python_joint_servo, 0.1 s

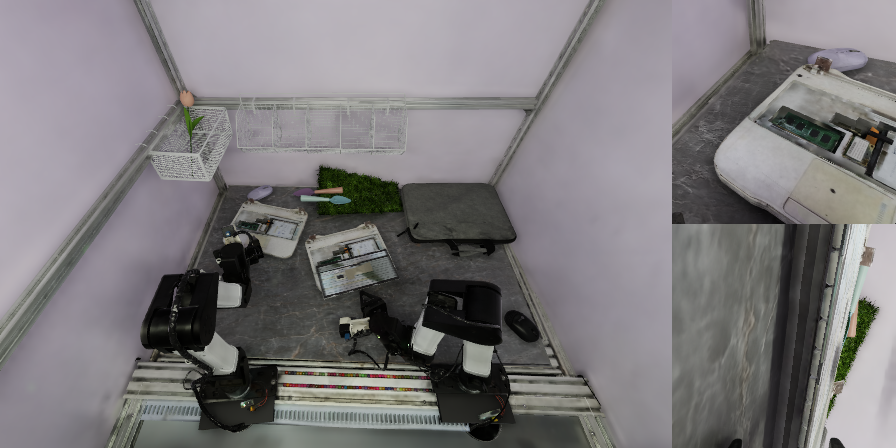R joints 70 108 16 64 43 -73, 223 -44 31, 86 35 -37, 32 20 93, 36. L joints -2 89 22 49 -14 -6, 391 357 108, 91 27 -32, 29 -96 2, 91. Camera -139 49 858, 63 -1 -78, -2 -100 0
right.servo_j([1.228, 1.886, 0.273, 1.108, 0.742, -1.281])
right.gripper.move(0.036)
left.servo_j([-0.041, 1.553, 0.380, 0.862, -0.244, -0.104])
left.gripper.move(0.091)

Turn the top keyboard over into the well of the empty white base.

right.servo_j([1.213, 1.882, 0.248, 1.158, 0.747, -1.285])
